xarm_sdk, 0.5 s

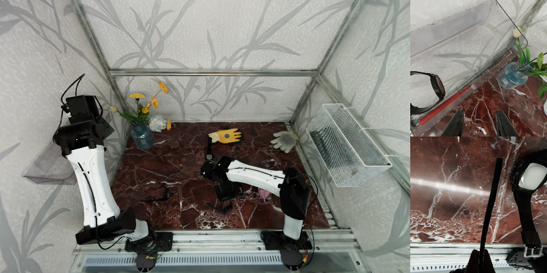R 157 -51 95, -13 -19 -97, 27 -95 15, 3. L 287 465 412, 55 52 -65, 75 -65 12, 33. Camera -121 63 880, 64 -1 -77, -1 -100 0
right.set_servo_cartesian([157.4, -50.8, 95.4, 171.2, 10.1, 14.5])
right.set_gripper_position(25)
left.set_servo_cartesian([287.0, 464.7, 411.7, 169.9, -48.4, 56.6])
left.set_gripper_position(303)

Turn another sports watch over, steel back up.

right.set_servo_cartesian([232.9, -27.1, 119.3, 188.7, -8.7, 21.4])
right.set_gripper_position(0)
left.set_servo_cartesian([250.1, 412.6, 358.4, 167.1, -39.2, 61.1])
left.set_gripper_position(300)
